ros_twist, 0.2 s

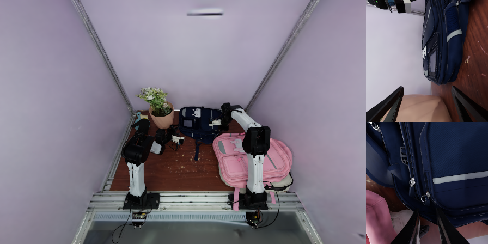R 471 -234 71, 9 10 -99, 97 -23 6, 29. L 458 107 85, 73 -66 -18, -18 7 -98, 85. Camera -51 61 790, 64 1 -77, 0 -100 -1

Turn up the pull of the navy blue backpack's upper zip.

right_twist: {linear: {x: -0.019, y: -0.004, z: 0.001}, angular: {x: 0.15, y: 0.02, z: -0.02}}
right_gripper: {position: 0.030}
left_twist: {linear: {x: 0.005, y: 0.016, z: -0.009}, angular: {x: 0.01, y: -0.01, z: -0.11}}
left_gripper: {position: 0.086}
